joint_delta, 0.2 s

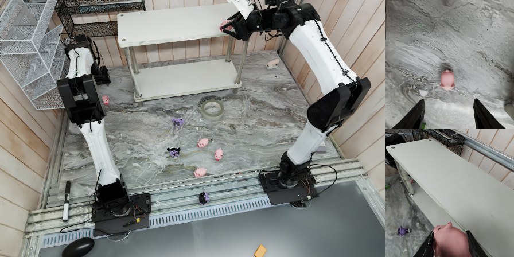R joints 14 91 110 -47 -25 -23, 407 -130 402, 66 61 -44, 72 -68 15, 37. L joints 8 131 123 -63 -1 -2, 517 377 106, 30 6 -95, 17 -99 -1, 58. Camera -285 108 831, 57 -10 -81, -17 -99 0

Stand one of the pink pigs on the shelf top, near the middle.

R531648706489647640480 L507554564441509506499
